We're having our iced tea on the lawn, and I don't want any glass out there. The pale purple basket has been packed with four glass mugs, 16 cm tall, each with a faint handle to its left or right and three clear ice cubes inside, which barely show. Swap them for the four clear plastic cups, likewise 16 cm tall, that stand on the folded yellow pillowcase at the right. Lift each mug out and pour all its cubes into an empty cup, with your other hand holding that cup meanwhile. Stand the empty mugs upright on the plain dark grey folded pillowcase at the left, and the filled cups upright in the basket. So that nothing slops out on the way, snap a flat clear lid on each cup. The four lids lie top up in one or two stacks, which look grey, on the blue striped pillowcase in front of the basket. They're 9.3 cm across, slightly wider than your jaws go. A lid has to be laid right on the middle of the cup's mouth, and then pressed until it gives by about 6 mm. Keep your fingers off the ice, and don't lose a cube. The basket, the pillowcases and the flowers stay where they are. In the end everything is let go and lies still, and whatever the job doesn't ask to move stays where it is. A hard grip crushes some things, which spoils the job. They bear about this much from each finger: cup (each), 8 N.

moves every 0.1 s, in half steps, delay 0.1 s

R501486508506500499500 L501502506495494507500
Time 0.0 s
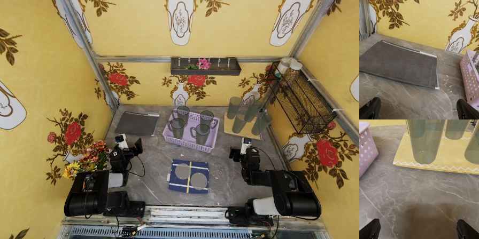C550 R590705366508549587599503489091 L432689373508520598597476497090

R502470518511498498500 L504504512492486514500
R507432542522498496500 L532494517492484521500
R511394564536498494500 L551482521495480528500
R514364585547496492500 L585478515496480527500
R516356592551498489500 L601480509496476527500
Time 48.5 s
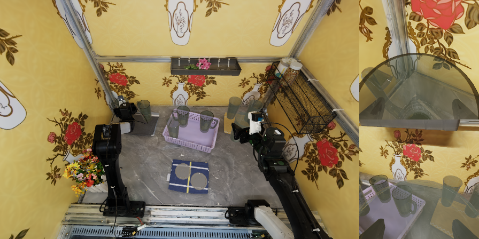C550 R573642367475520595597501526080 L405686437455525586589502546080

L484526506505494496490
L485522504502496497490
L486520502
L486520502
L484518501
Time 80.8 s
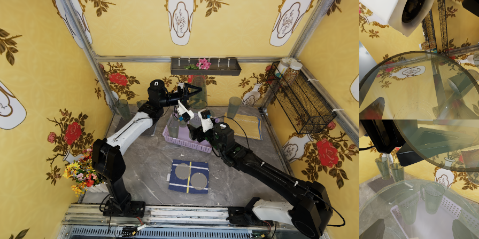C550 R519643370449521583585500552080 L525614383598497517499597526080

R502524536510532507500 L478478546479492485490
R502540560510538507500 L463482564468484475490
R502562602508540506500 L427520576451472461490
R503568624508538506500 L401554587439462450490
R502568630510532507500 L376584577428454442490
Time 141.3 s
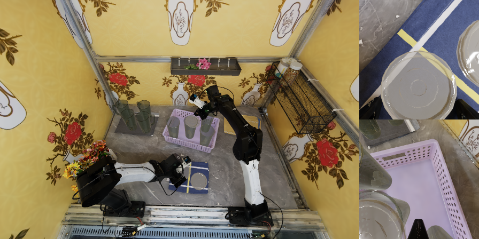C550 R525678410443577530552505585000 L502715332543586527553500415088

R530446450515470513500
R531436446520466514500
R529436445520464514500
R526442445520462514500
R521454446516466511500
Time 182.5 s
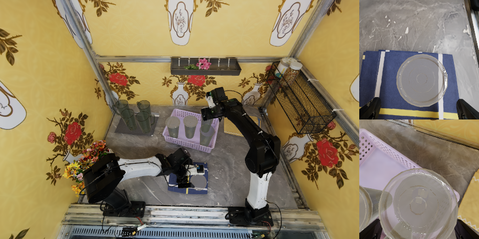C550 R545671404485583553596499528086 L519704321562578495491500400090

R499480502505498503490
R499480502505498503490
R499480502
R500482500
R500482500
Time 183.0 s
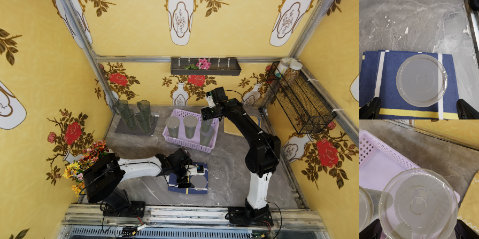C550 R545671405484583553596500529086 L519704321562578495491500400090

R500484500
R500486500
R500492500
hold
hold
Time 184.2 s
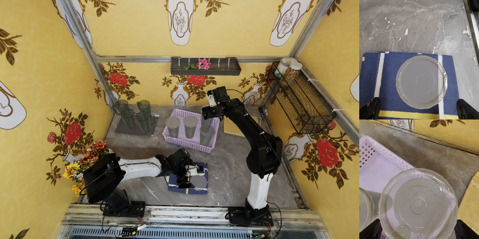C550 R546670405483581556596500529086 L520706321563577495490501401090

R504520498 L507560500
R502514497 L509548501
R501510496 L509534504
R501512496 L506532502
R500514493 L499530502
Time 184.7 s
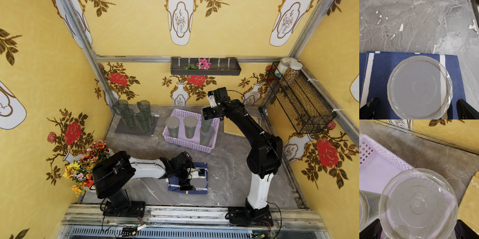C550 R546670406483581556596500529086 L522712320564577494490501401090

R500514493 L496526502
R499512494 L492524501
R500506497 L492526501
R498504499 L490526500
R498508499 L490526500
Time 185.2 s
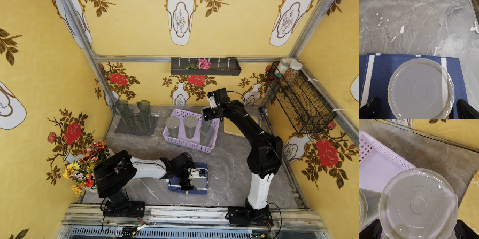C550 R546672405483582555596500529086 L523712321564577495490502401090

R498512499 L491524499
R498516499 L493518500
R499516502 L494510501
R499514502
R498508503 L497502500
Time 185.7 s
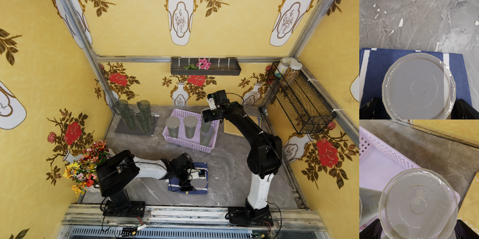C550 R547675405483582554596500529086 L522715321563578495491501400090

R498506503 L497502500
hold
hold
hold
hold
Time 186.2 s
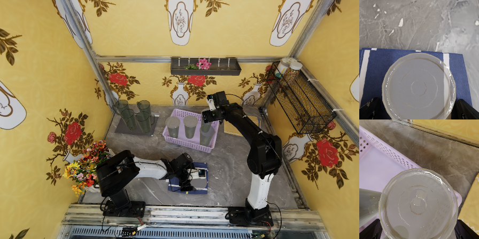C550 R546676405483582555596500529086 L522715321563578495491501400090

hold
hold
hold
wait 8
R501500498500500500514 L498502499500500500487
R501500498500500500506 L498502499500500500487
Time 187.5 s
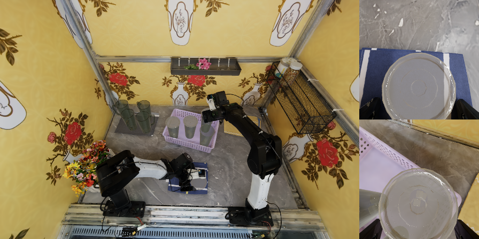C550 R546676405483582555596500529086 L522715321563578495491501400087

L498502499500500500490
L498502499500500500490
L498502499500500500490
hold
R499490502
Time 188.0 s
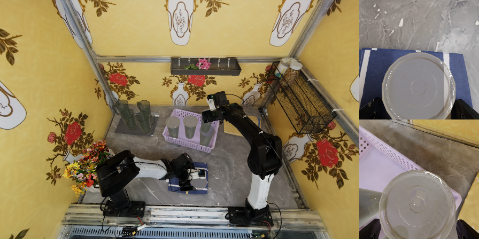C550 R547676405483582555596500529090 L522715321563578495491501400087

R499482502
R499468502
R499456502
R496464512498500499460
R494482523496500499460
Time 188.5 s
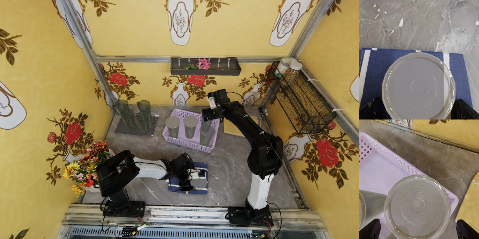C550 R546670406482580557596500529072 L522715321563577495491501400087

R492506529492500497474
R491540530488500496495
R496562517483500496500
R500560507483500496500
R500548503488500496500
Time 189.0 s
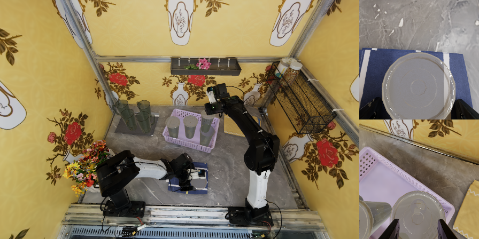C550 R545667410482579558596500529046 L522715321563577495491501400087

R498544503492500497500
R498550503492500497500
R499554504492500497500
R502562497486500495500
R504570491482500495500
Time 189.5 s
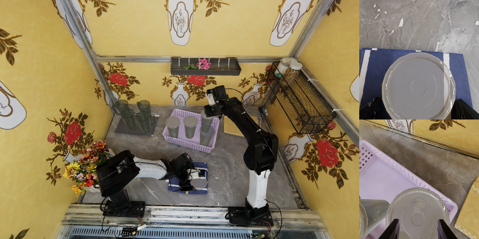C550 R545671410483581556596500529046 L522715321563577495491501400087

R508596474470500491500
R514622459459500489500
R520646436445500484500
R525666415435500481500
R533696389420500476500
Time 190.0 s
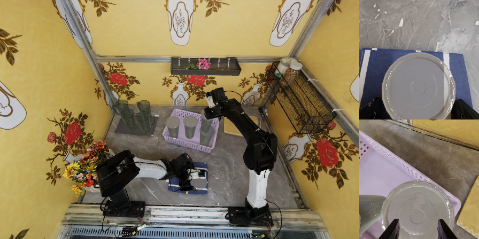C550 R545675408483583553596500529046 L522715321563577495491501400087

R541722360405500472500
R548740336392500469500
R555752316382500466500
R554748318383500465500
R554746318383500465500
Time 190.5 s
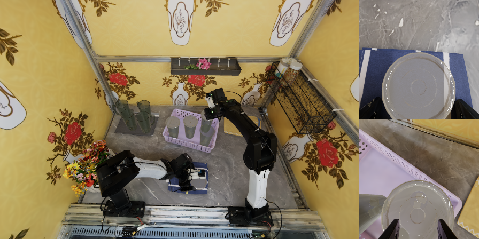C550 R545676408484584552596500529046 L522715321563577495491501400087

R554744318383500465500
R557742318385500466500
R546710354403500471500
R534678392423500478500
R520636429445500484500
R510590465468500490500
R504554488482500495500
R496514512498500499500
R497492515503500500500
R495468521506500502500
R499460512506500502500
R501464498
R507488476
R510488465494500498500
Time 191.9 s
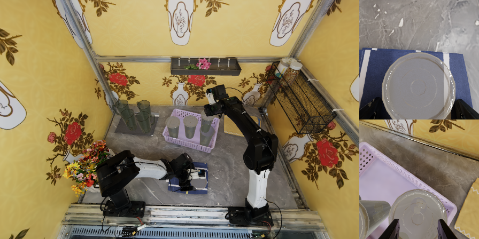C550 R545670410483581556596500529046 L522715321563577495491501400087

R510484468
R508490471
R505502482
R504514488494500498500
R503516492494500498500
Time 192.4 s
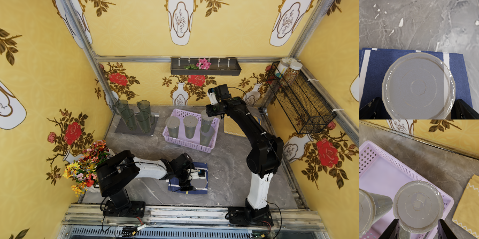C550 R546666406482580557596500529046 L522715321563577495491501400087

R503514492494500498500
R502508494
R502508494
R502508494
R501506496
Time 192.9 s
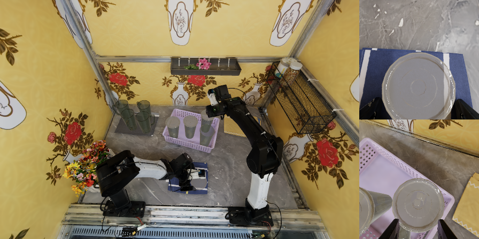C550 R546667405483581556596500529046 L522715321563577495491501400087

R501506498
R500504500
hold
hold
hold
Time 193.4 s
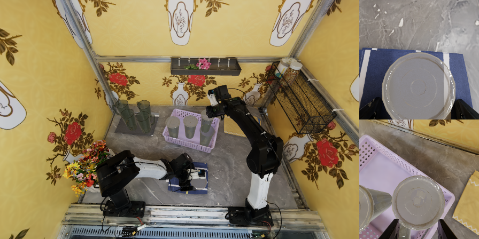C550 R546667405483582555596500529046 L522715321563577495491501400087

hold
R503498492503500500500 L496496499
R505494482504500501500 L494494498498500503490
R515488450508500503500 L493480495
R523472426512500504500 L492468494497500505490
R530460397518500505500 L493444500497498505490
R535456383524500507500 L501424508499496502490
R539476371524502507500 L515396530500490497490
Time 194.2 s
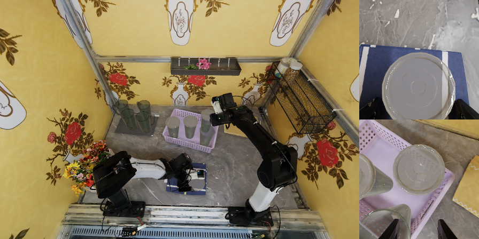C550 R552667386483582555596500529046 L518713319556582493492497400087

R540492369523502506500 L531370551504482491490
R540506372520502507500 L542348580506472487490
R540516372518502505500 L540340596506464487490
R535520388515502503500 L542338607507456490490
R531520400512502504500 L540342613507450490490
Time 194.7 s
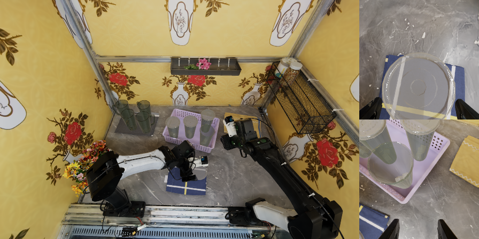C550 R561669355480575563596500529046 L523691332557582504508499400086

R521516432508502503500 L541358616505446493490
R515520450503502502500 L539380622503442495490
R507518476 L537398633501440496490
R505518489 L536404640502440494490
R502516497 L535416642504444491490
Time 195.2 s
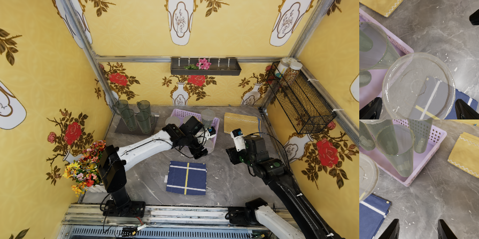C550 R564669345479571568596500530046 L532669356552581525541501409086

R501514498 L534428636508450489490
R501514498 L527454612508460489490
R503514500 L525470590508470486490
R503510500 L516488557508482486490
R500506500 L514492536509490484490
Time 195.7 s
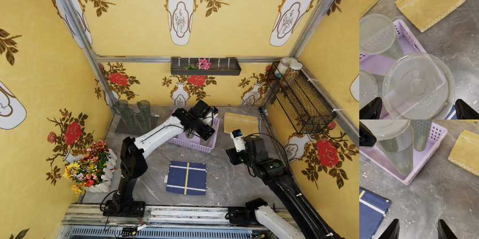C550 R564671345479572567596500530046 L536667375545582537561502421086

L513488524510494485490
L513482519510496485490
L518456523514496480490
L522444525515498479490
L522438525515498479490
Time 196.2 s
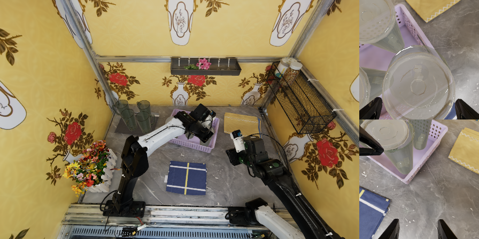C550 R564671345479572566596501529046 L534674374541584535563502422086

L520438524517498480490
L521438522515498479490
L521438522515498479490
L518442520514498480490
L513448516511500484490
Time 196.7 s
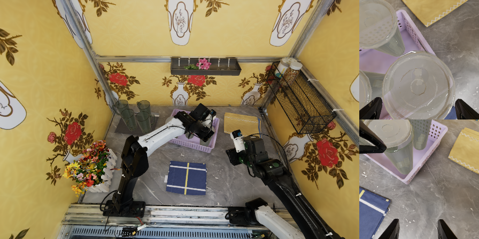C550 R564671345479572566596501529046 L536672376544581538563502423086

L509456509508500489490
L507470505506500492490
L504486501
hold
L500508497
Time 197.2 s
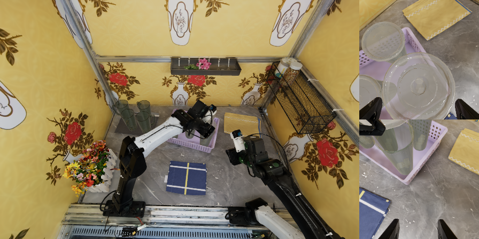C550 R564671345479572567596501529046 L537666378549576542564501423086

L500508497
L500508497
L500508497
L500508497
L500508497
L500508497
L500508497
L500508497
L500508497
L500508497
L500508497
L498508499
L500512497
L498516496
L499520494
L501518496
L506508499
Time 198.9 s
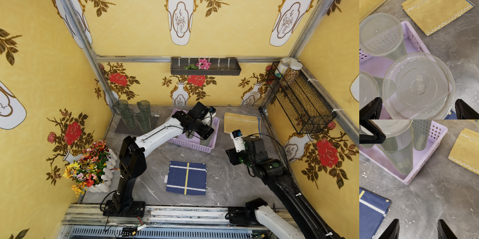C550 R564671345479572567596501529046 L536671377546579540564501423086

L507498500505500496490
L509484501506500495490
L509480501507500493490
L509480501506502495490
L507480500506502495490
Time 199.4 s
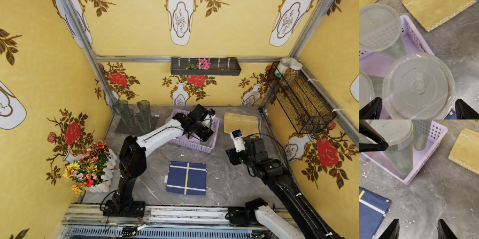C550 R564671345479572567596501529046 L536673377546580540564501423086

L510478500506502495490
L509476501506502495490
L507478500506502495490
L506482499503500495490
L503490500
